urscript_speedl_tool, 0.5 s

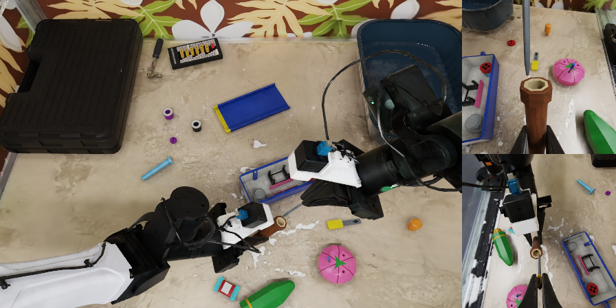R 103 505 192, -68 73 -7, -2 7 100, 5. L 29 622 172, 84 50 20, 23 0 -97, 18. Camera 703, -3 88 48, 100 4 0

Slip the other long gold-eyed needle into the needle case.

speedl(in_tool([0.000, 0.001, 0.002, 0.00, 0.00, 0.00]), a=5) # right
rq_move(255) # right
speedl(in_tool([0.000, 0.000, 0.000, 0.00, 0.00, 0.00]), a=5) # left
rq_move(242) # left
